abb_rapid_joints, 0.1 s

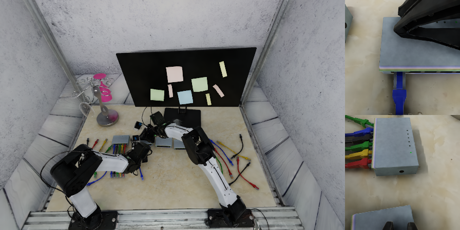R joints 37 144 109 -13 -37 -35, 429 141 38, 7 80 -59, 100 -7 3, 11. L joints -39 100 37 7 -31 -36, 336 143 22, 72 8 -69, 10 -99 0, 6. Camera -146 -47 877, 67 -1 -74, -1 -100 -1
T_ROB_R: MoveAbsJ [37.5,144.4,109.3,-13.0,-37.4,-35.0], vmax, fine, tool0;
T_ROB_R: g_MoveTo 11.3;
T_ROB_L: MoveAbsJ [-39.4,99.5,37.5,7.4,-30.6,-36.0], vmax, fine, tool0;
T_ROB_L: g_MoveTo 5.6;

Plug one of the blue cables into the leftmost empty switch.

T_ROB_R: MoveAbsJ [37.8,145.0,109.0,-14.4,-37.2,-34.8], vmax, fine, tool0;
T_ROB_R: g_MoveTo 11.2;
T_ROB_L: MoveAbsJ [-38.4,100.0,38.2,7.5,-30.1,-35.0], vmax, fine, tool0;
T_ROB_L: g_MoveTo 0.0;
